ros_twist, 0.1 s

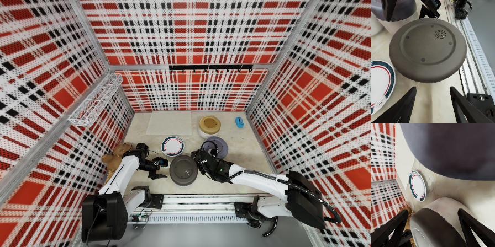R 232 23 108, 55 41 -72, -49 -54 -68, 92. L 146 201 105, 3 -73 -68, -100 -6 1, 65. Camera -49 62 796, 64 6 -77, 8 -100 -1

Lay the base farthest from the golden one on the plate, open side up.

right_twist: {linear: {x: -0.005, y: 0.007, z: 0.000}, angular: {x: 0.00, y: 0.00, z: 0.00}}
right_gripper: {position: 0.093}
left_twist: {linear: {x: 0.001, y: -0.011, z: -0.002}, angular: {x: 0.00, y: 0.00, z: 0.00}}
left_gripper: {position: 0.066}
